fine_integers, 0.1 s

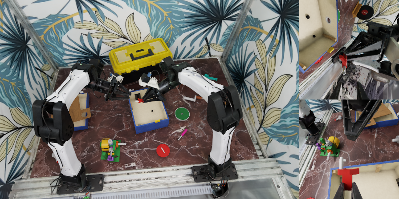R 313 -11 193, -22 83 -52, 97 12 -23, 13. L 321 68 229, -21 -89 -39, 21 -44 88, 24. Camera -139 -7 882, 55 -3 -84, -8 -100 -1
31342,-1092,19299,-15480,-15297,-6030,1297,32111,6756,22924,19914,714,-3504,2412

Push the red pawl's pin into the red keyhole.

31370,-1079,19307,-15472,-15307,-6033,0,31863,6633,21621,19811,1040,-4235,2408
